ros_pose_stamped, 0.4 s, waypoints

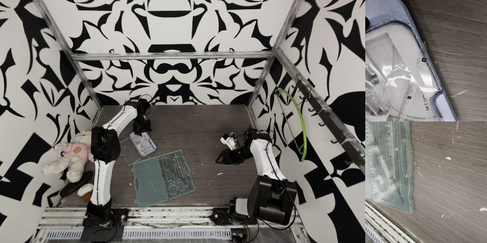R 217 -250 154, 7 61 -79, 23 -78 -58, 40. L 439 167 75, 0 -6 -100, 21 -98 6, 50. Camera -117 -59 889, 62 0 -78, -1 -100 0
right_pose: {position: {x: 0.2174, y: -0.2502, z: 0.1544}, orientation: {x: -0.941, y: -0.100, z: -0.070, w: 0.315}}
right_gripper: {position: 0.0401}
left_pose: {position: {x: 0.4391, y: 0.1671, z: 0.0751}, orientation: {x: 0.994, y: 0.105, z: -0.003, w: 0.032}}
left_gripper: {position: 0.0500}

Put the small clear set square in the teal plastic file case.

right_pose: {position: {x: 0.2174, y: -0.2503, z: 0.1545}, orientation: {x: -0.941, y: -0.100, z: -0.069, w: 0.315}}
right_gripper: {position: 0.0403}
left_pose: {position: {x: 0.4404, y: 0.1782, z: 0.0427}, orientation: {x: 0.994, y: 0.097, z: -0.004, w: 0.047}}
left_gripper: {position: 0.0464}
